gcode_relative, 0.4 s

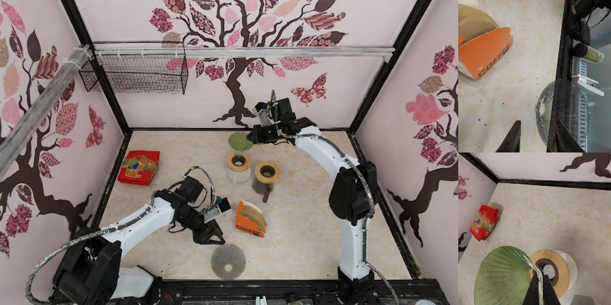R 496 -26 216, 44 61 -65, 44 -79 -44, 7. L 147 87 115, -20 -70 -69, -87 -19 45, 32. Camera -152 57 885, 65 0 -76, 0 -100 0

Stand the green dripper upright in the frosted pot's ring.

T1 G91 G1 X2.5 Y0.4 Z-25.9 A-1.4 B1.7 C-0.3 S1.7
T2 G91 G1 X-6.5 Y-7.7 Z-18.7 A-0.2 B0.3 C0.0 S31.7
